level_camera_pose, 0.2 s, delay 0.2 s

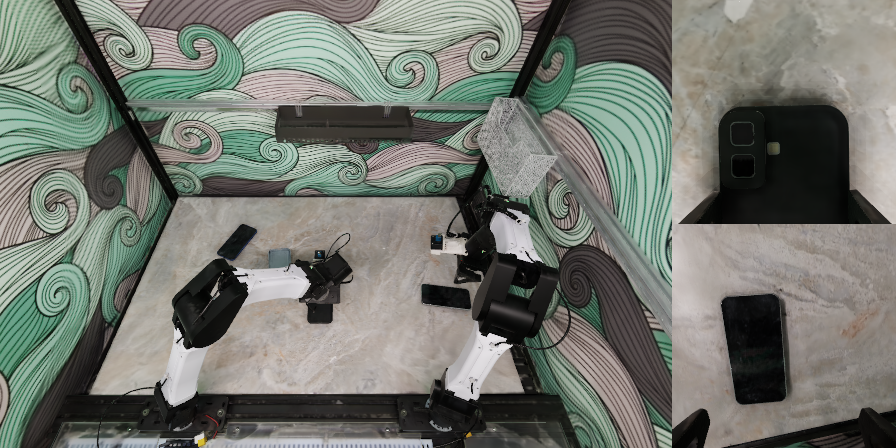R 345 751 481, -20 98 8, 21 -4 98, 92. L -43 864 459, 1 91 42, 100 -1 -1, 74. Camera 883, 0 76 65, 100 0 0
R586688370480598508521496598092 L489716365501591542600499499074

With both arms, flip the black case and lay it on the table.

R589692364485599499515503599093 L488717364500591541600501499056
